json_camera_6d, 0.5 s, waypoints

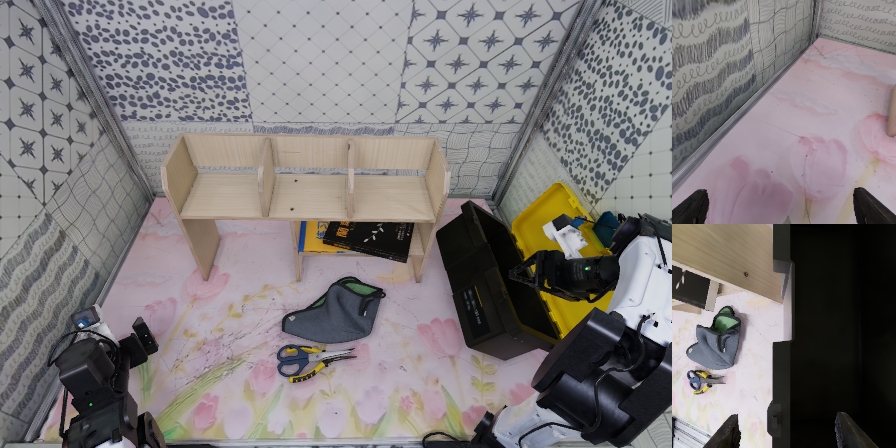R 372 107 687, -47 19 86, 86 34 39, 56. L -449 223 714, -45 -34 83, 87 -35 33, 88. Camera 799, 1 -68 -73
{"right": {"position": [0.372, 0.107, 0.687], "rotation": [0.216, -0.920, 0.326, 0.856, 0.340, 0.391], "gripper": 0.056}, "left": {"position": [-0.449, 0.223, 0.714], "rotation": [-0.180, -0.874, -0.452, 0.875, -0.352, 0.332], "gripper": 0.088}}

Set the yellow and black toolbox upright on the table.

{"right": {"position": [0.341, 0.116, 0.742], "rotation": [0.231, -0.918, 0.321, 0.853, 0.350, 0.387], "gripper": 0.056}, "left": {"position": [-0.449, 0.223, 0.714], "rotation": [-0.182, -0.875, -0.448, 0.875, -0.352, 0.332], "gripper": 0.088}}
